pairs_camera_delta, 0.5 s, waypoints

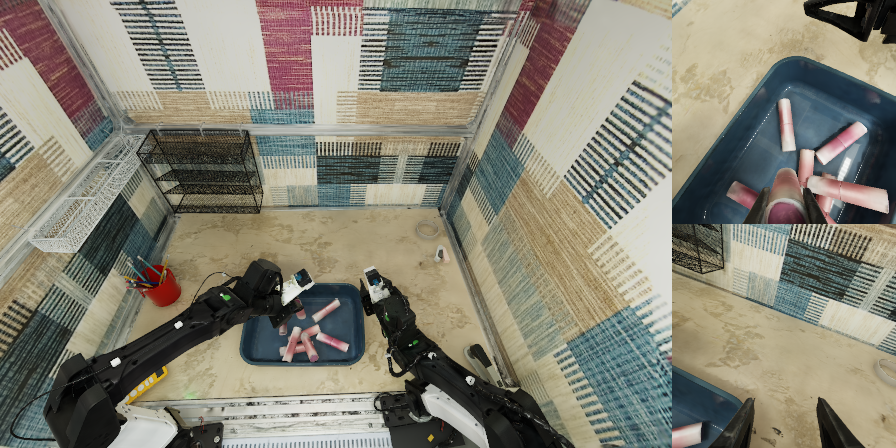R 100 162 849, -27 -58 77, 93 -38 5, 46. L -104 217 790, 54 24 81, 49 69 -53, 24. Camera 911, 2 -66 -75

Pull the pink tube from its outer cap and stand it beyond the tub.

R: position x=-38 y=+33 z=-55 rotation rx=+1.1 ry=+13.7 rz=-13.6 grip=-1 | L: position x=-3 y=-15 z=-38 rotation rx=+13.6 ry=+14.8 rz=+4.4 grip=-24
